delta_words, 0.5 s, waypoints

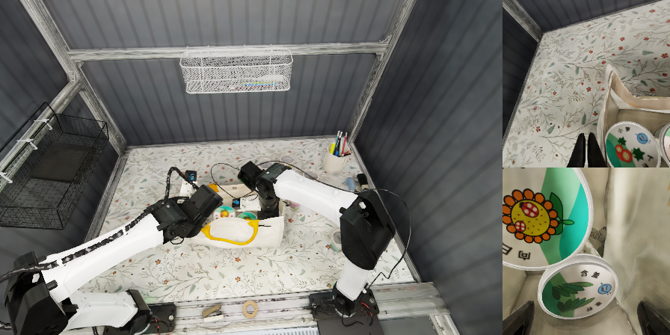R 53 707 399, 5 98 21, 3 -21 98, 89. L -218 622 386, -35 58 73, 92 36 15, 5. Camera 825, -1 76 65, 100 1 0

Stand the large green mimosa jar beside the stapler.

R down 47 away 2 tipaway 2 ccw 2 tipright 2 open 3 L right 0 close 5
